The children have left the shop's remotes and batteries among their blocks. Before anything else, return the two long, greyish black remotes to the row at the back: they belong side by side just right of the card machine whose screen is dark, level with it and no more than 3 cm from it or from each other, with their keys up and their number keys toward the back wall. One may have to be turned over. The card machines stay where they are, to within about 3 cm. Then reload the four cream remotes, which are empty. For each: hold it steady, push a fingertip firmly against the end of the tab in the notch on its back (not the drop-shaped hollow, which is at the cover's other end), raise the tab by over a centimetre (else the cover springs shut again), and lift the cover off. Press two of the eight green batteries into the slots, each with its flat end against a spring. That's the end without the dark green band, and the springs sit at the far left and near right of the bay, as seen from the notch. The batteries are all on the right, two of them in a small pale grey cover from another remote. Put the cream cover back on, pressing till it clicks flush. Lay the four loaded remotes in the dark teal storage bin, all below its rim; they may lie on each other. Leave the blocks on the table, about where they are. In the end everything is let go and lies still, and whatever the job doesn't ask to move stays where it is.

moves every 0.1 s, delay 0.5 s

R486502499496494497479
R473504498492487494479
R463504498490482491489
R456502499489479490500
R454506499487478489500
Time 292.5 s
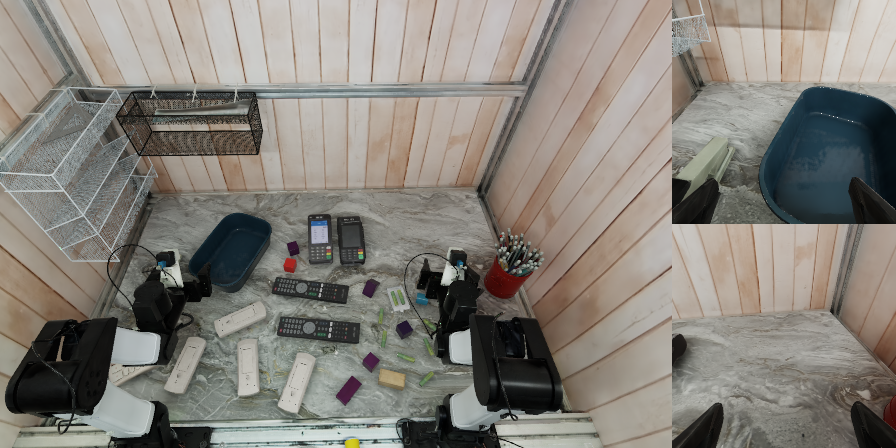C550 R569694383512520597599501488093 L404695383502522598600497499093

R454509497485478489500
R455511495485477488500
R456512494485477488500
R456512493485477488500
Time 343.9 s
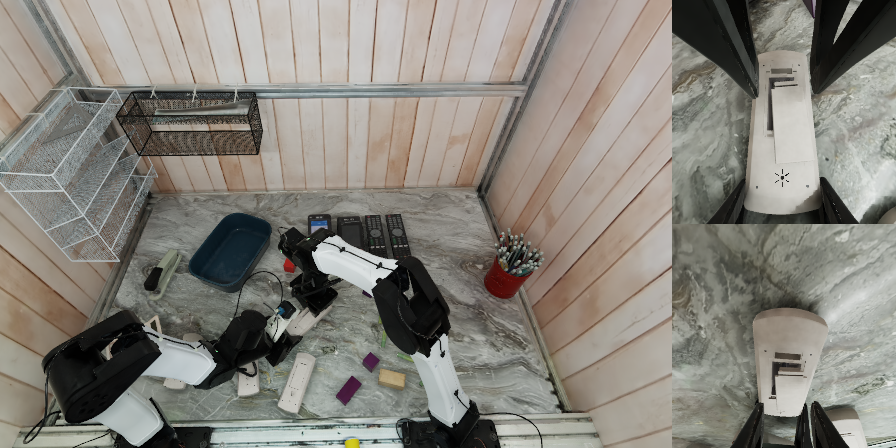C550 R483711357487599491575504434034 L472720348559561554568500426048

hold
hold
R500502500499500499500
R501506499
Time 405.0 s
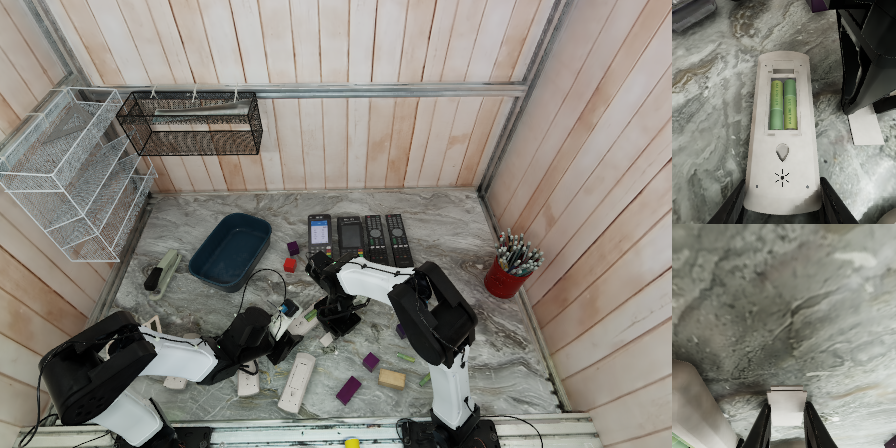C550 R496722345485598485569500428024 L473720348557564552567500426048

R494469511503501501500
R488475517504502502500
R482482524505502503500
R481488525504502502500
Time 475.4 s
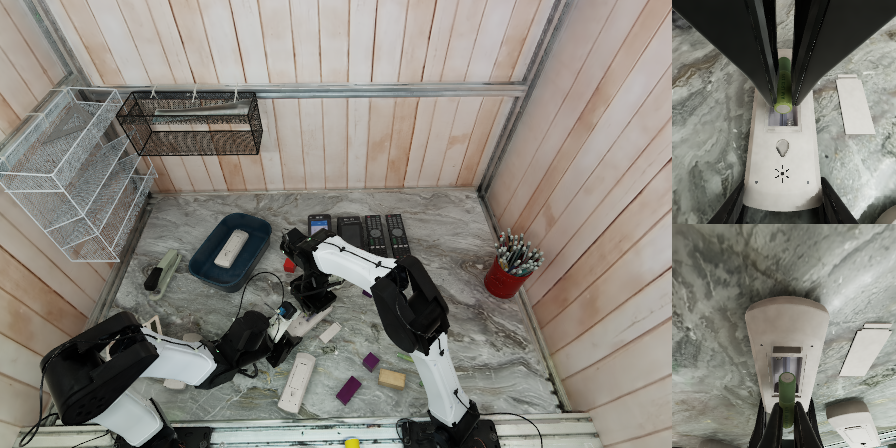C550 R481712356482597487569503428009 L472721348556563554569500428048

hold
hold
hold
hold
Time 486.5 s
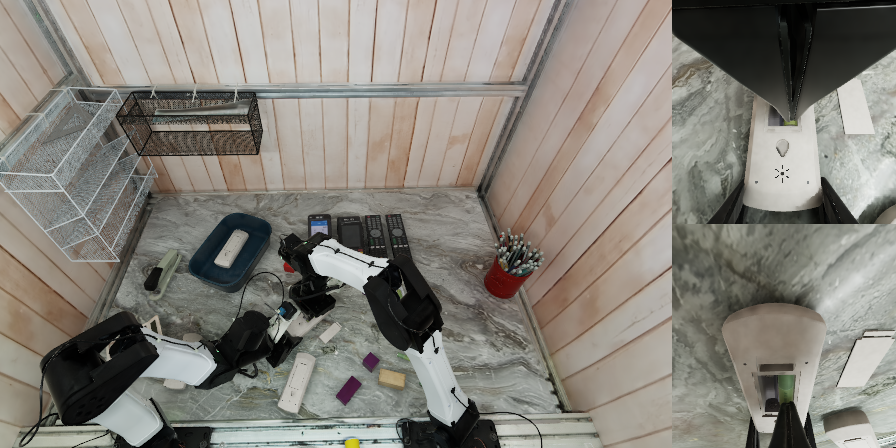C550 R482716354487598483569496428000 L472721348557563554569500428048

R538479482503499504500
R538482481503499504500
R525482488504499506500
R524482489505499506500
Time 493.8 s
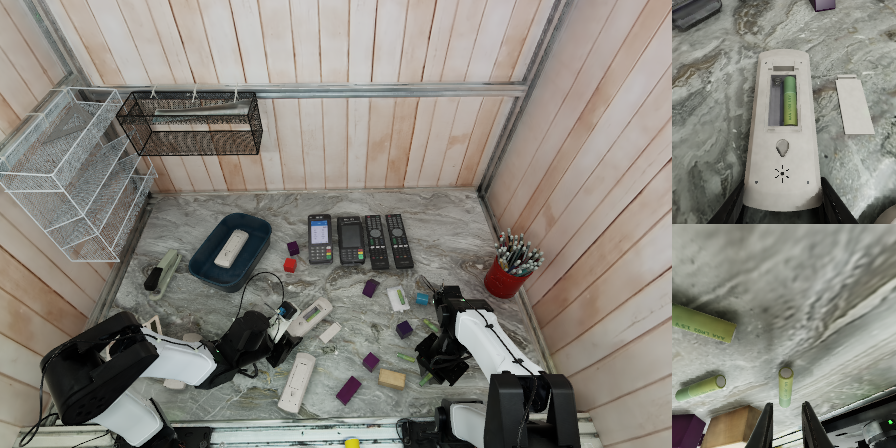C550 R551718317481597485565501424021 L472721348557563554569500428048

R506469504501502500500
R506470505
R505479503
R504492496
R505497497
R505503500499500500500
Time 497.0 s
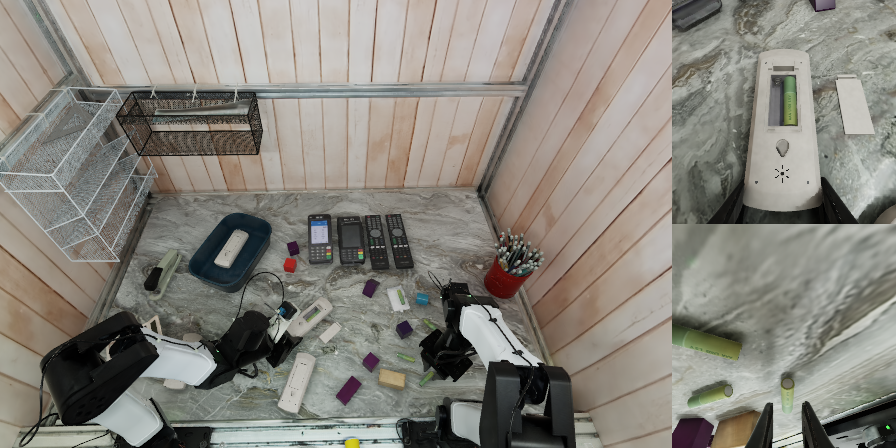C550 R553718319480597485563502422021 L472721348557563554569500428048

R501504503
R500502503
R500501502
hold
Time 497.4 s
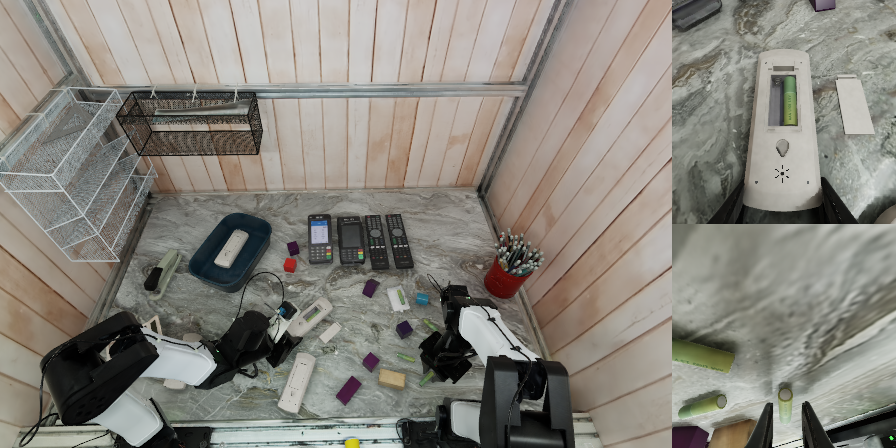C550 R553720319479597485563501423021 L472721348557563554569500428048

hold
R500501501500500500494
R500501501500500500494
R500500501500500500489
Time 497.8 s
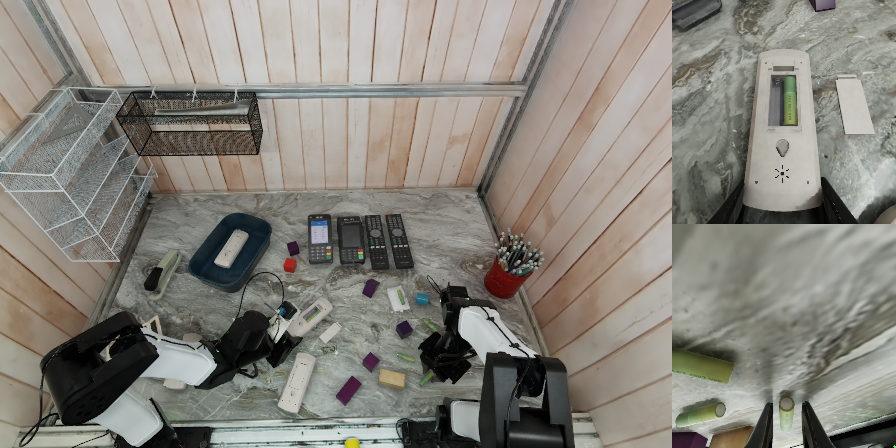C550 R553721319479597485564502423021 L472721348557563554569500428048

R500500500500500500491
R500500500500500500495
hold
hold
hold
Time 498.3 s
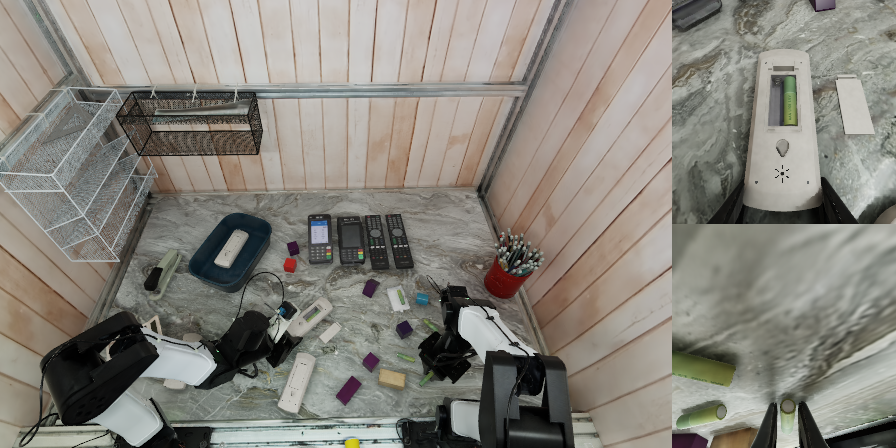C550 R553722320479597485564502423014 L472721348557563554569500428048

R500476500
R500451500
R499441501
R497444497500500499500
R487465492496500500500
R478479495495500499500
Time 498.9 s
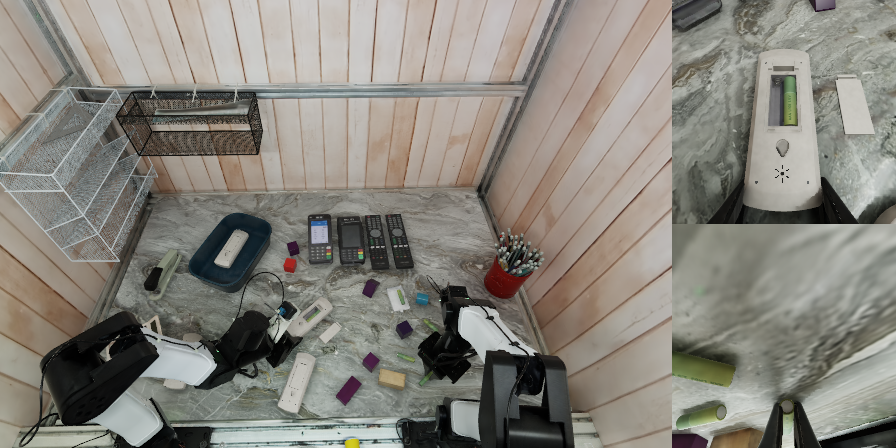C550 R553721320479597485564501423009 L472721348557563554569500428048

R470488506497501499500
R465492515499503499500
R462494521502504499500
R470495520503505499500
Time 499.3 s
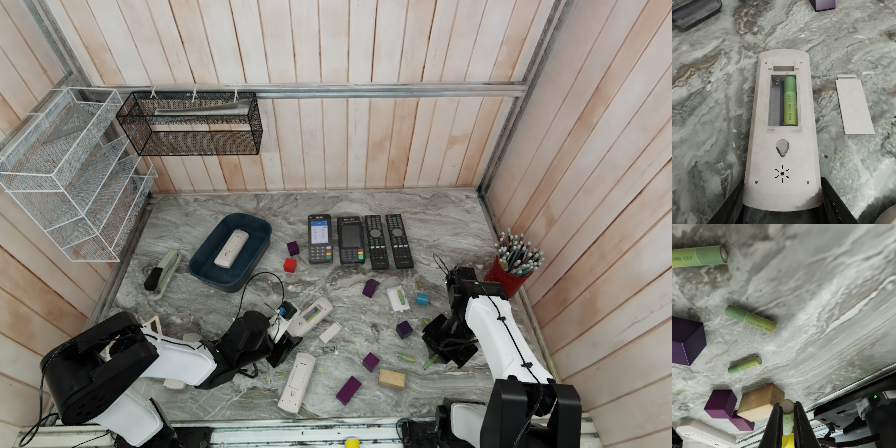C550 R553706324480598491564506423009 L472721348557563554569500428048

R470495523505506499500
R467496526505506500500
R461496528505504499500
R469497525505504499500
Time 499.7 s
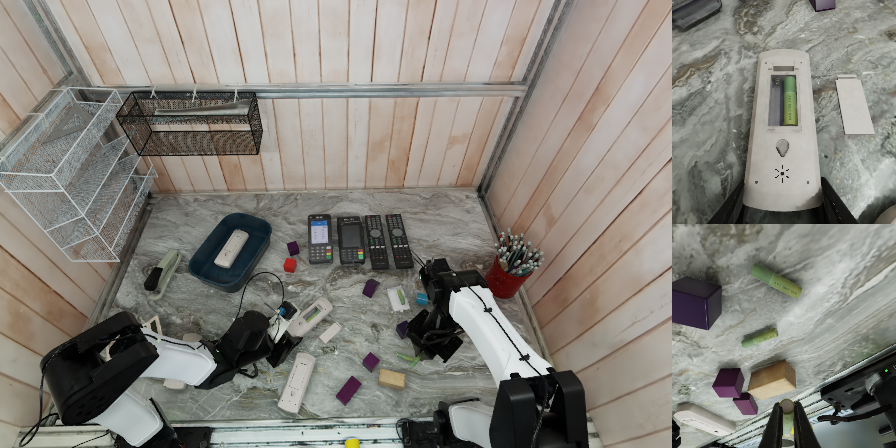C550 R544703325483597486569501427009 L472721348557563554569500428048

R469496525505505499500
R468496526506505499500
R462496529506503499500
R470497524505503499500
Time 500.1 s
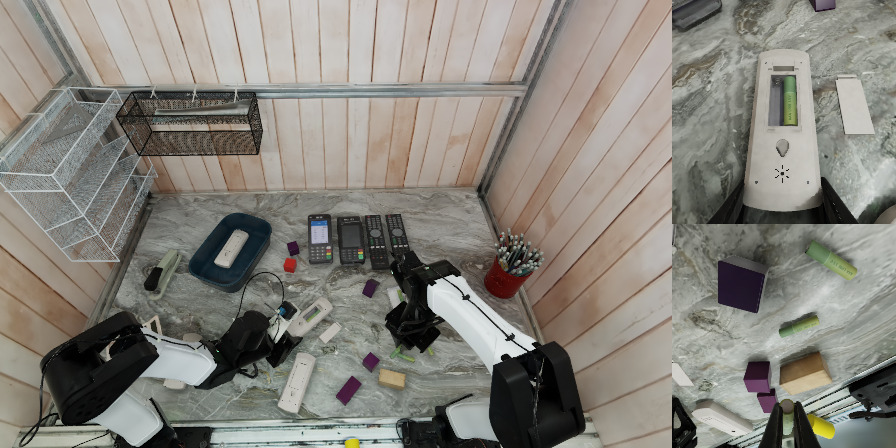C550 R534702330484598487569502427009 L472721348557563554569500428048

R470497524505503499500
R469497524505503498500
R462496527506502498500
R469497523506502499500
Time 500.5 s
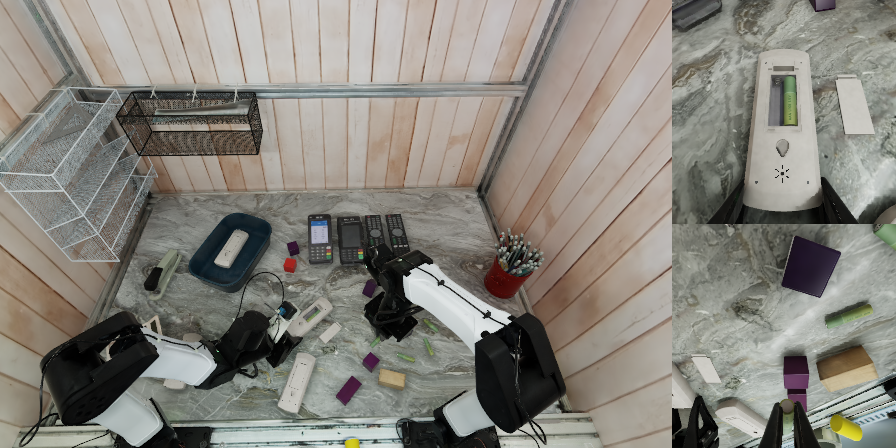C550 R523702336485598490568503427009 L472721348557563554569500428048

R470497523505503499500
R469497523505503498500
R462497527505502498500
R471498519504501498500
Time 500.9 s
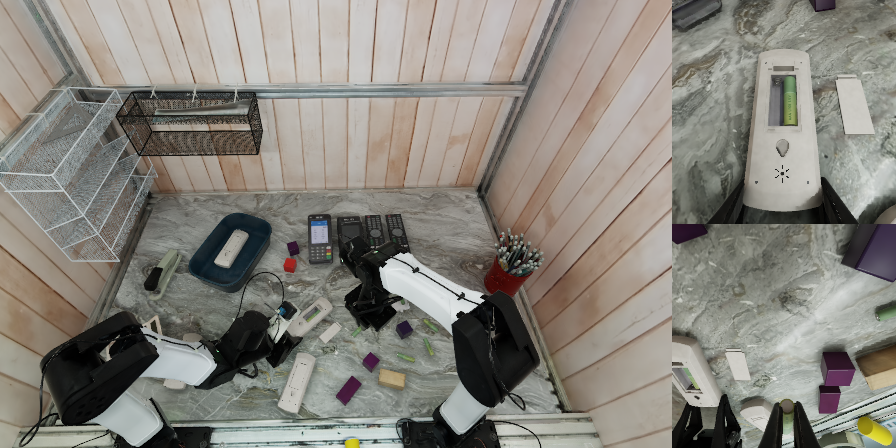C550 R513703343486599493568504427009 L472721348557563554569500428048

R473499518504501497500
R472500519504502497500
R467500522504501497500
R472501518504501497500
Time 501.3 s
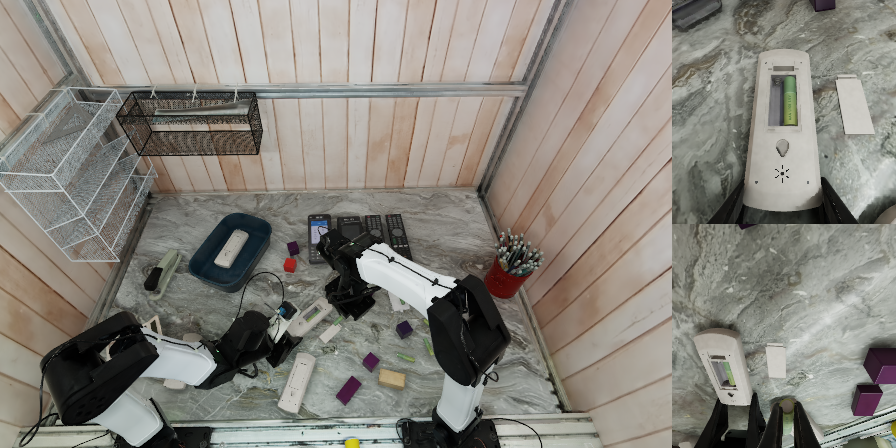C550 R502703350487599497568507427009 L472721348557563554569500428048

R481503512503502497500
R488504508502502497500
R493509505501502496500
R496513503500501496500
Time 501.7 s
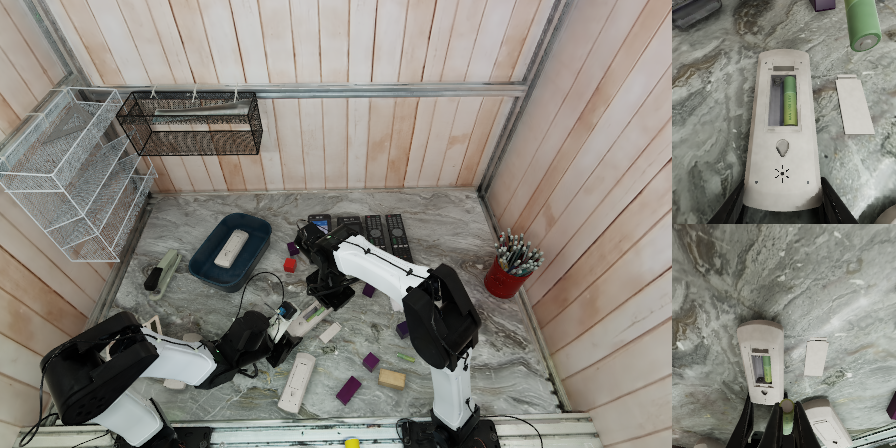C550 R491703357487599500569509428009 L472721348557563554569500428048

R499514502500501496500
R499512502500501497500
R498510502
R498511502500501497500
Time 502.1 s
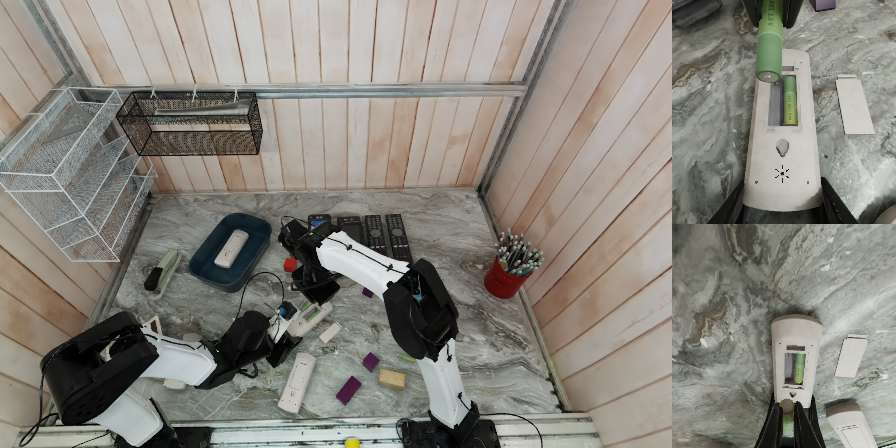C550 R484704361488599502569509428009 L472721348557563554569500428048

R499512501500501497500
R499513501500501497500
R498509501
R499506501
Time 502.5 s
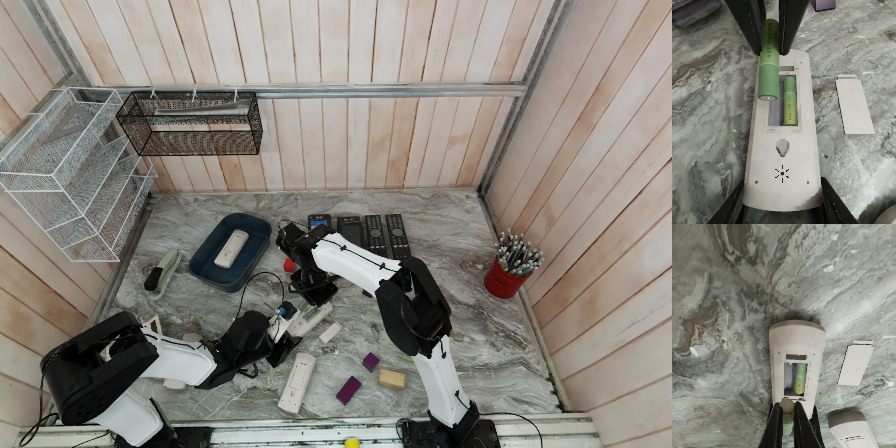C550 R484708361491600500569506428009 L472721348557563554569500428048

R499505501
R500505500
R500505500
R500505500
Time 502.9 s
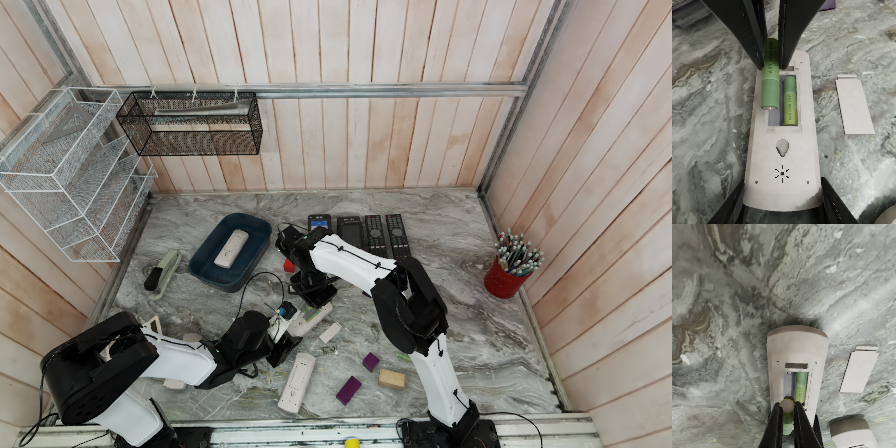C550 R484711361492600499569505428009 L472721348557563554569500428048

R500504500
R500503500
hold
hold
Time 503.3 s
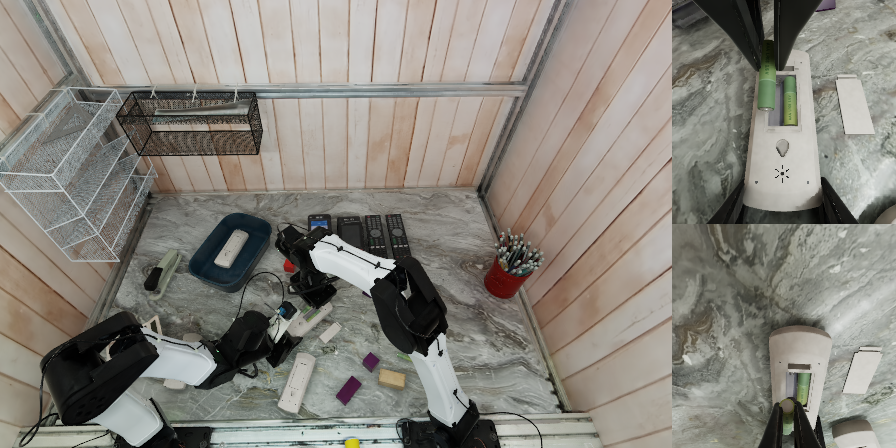C550 R484711361492600500569505428009 L472721348557563554569500428048

hold
hold
R501504498498499499500
R502507498497499499500
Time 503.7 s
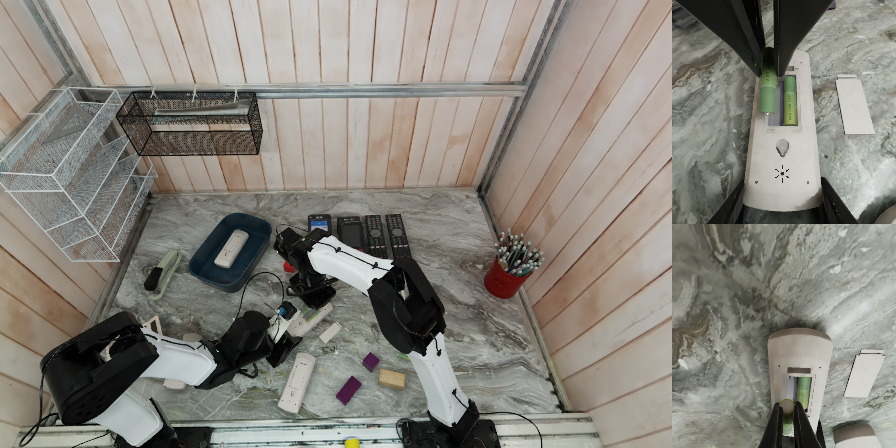C550 R484712361494600500569504428009 L472721348557563554569500428048

R502507497497499499500
R502507497497499499500
R502506497497499499500
R502507496496499499500
R502506497496499499500
R501503497
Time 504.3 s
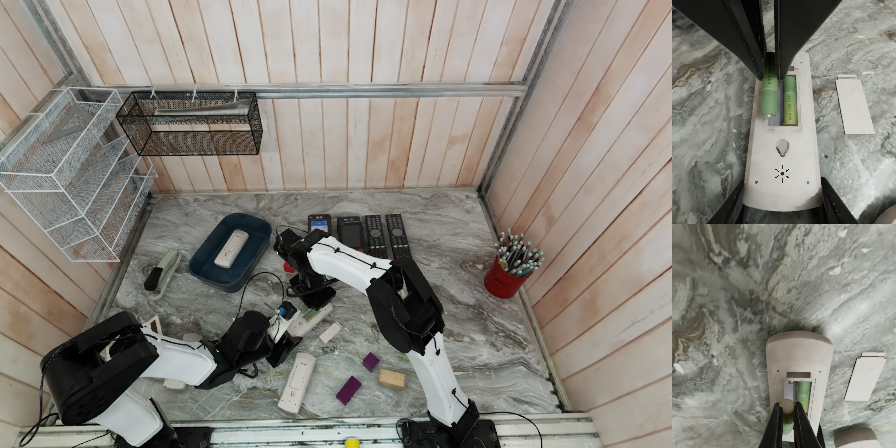C550 R484714361495600499569503427009 L472721348557563554569500428048

R501500498
R500497498
R498497497
R497497497
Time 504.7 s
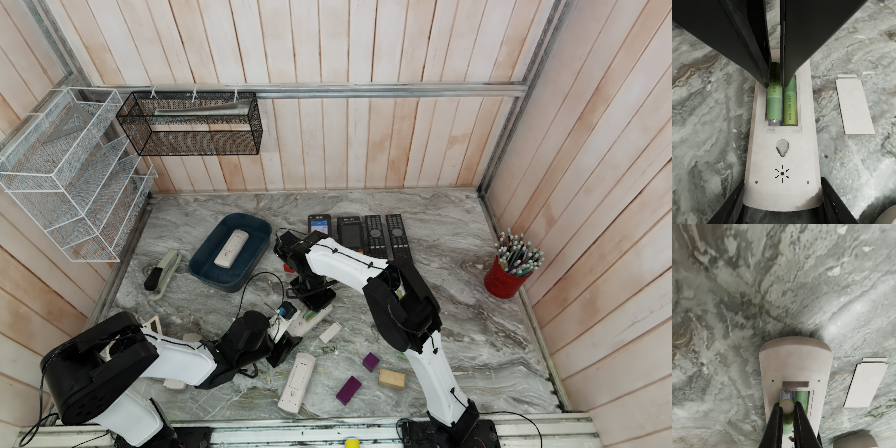C550 R484716361497600498569500427009 L472721348557563554569500428048

R497497497
R496497497
R496497497
R497497497
R497498497
R497497497
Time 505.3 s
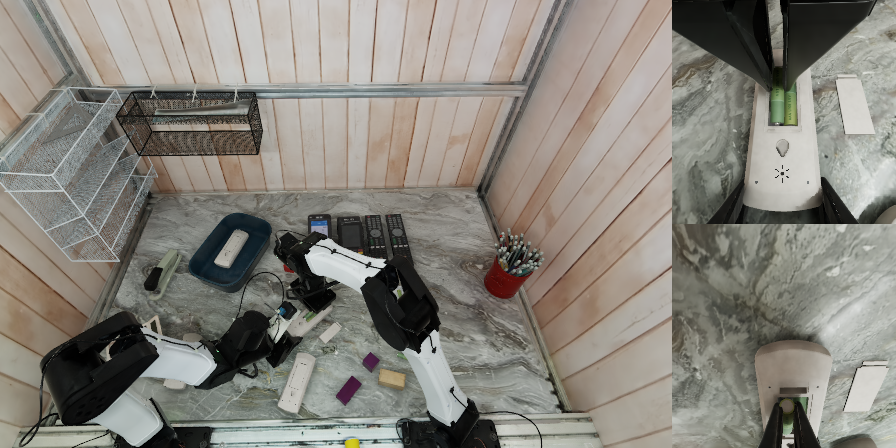C550 R485717360498600497569499427009 L472721348557563554569500428048

R497498498
R498498499
R498499499
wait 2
R499500500500499501504
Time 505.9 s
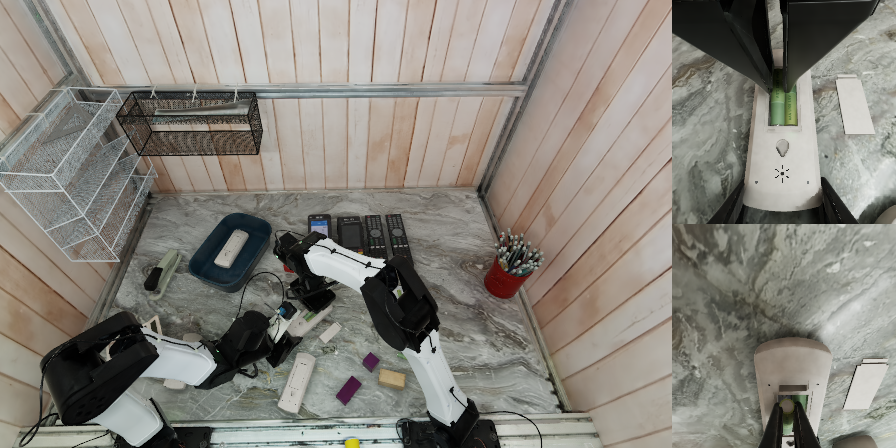C550 R484717360497600496569499428009 L472721348557563554569500428048

hold
hold
hold
hold
hold
